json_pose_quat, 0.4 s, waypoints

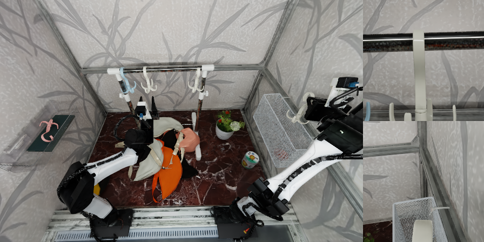R 281 -531 527, 97 -15 -21, -16 -99 -2, 12. L 390 99 452, 86 1 51, 1 -100 -1, 45. Camera -116 -52 897, 65 0 -76, -2 -100 -1
{"right": {"position": [0.281, -0.531, 0.527], "rotation": [0.041, 0.776, -0.069, 0.626], "gripper": 0.012}, "left": {"position": [0.390, 0.099, 0.452], "rotation": [0.009, -0.493, 0.002, -0.870], "gripper": 0.045}}

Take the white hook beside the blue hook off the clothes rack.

{"right": {"position": [0.278, -0.537, 0.526], "rotation": [0.032, 0.779, -0.058, 0.623], "gripper": 0.000}}
